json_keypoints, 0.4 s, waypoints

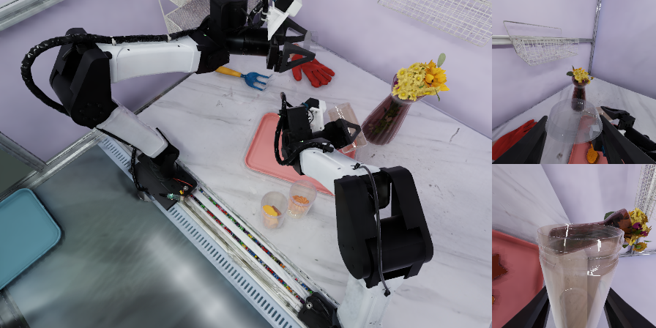R 376 -33 125, 90 -34 -28, 14 -38 92, 64. L 379 142 303, 67 -74 -10, -74 -67 1, 67. Camera -89 -114 716, 33 33 -88, 68 -73 -2
{"right": {"points": [268.4, 8.4, 157.9, 370.4, -16.7, 86.3, 381.9, -48.7, 163.4]}, "left": {"points": [299.0, 230.7, 315.8, 346.9, 113.1, 303.8, 411.2, 171.3, 302.7]}}

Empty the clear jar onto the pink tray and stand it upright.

{"right": {"points": [257.2, -28.0, 197.0, 368.2, -37.3, 140.5, 366.8, -87.5, 188.7]}, "left": {"points": [299.0, 230.7, 315.8, 353.0, 118.6, 303.7, 405.1, 165.8, 302.8]}}
